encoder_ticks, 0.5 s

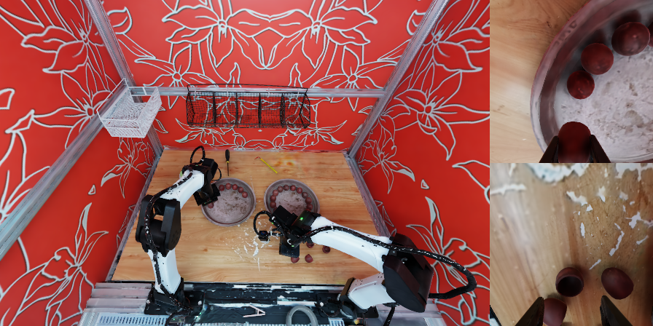R joints 49 87 56 -52 0 -32, 180 -99 59, 7 8 -99, 98 -17 6, 47. L joints -12 110 85 -60 -1 -41, 368 219 67, 8 -2 -100, 48 -88 5, 28. Camera -92 60 861, 66 0 -75, 1 -100 1
2601,3037,2683,1458,2053,1686,47,1914,3305,3014,1368,2042,1577,28

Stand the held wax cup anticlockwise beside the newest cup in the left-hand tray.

2605,3088,2692,1464,2055,1688,47,1918,3350,3039,1359,2043,1582,23
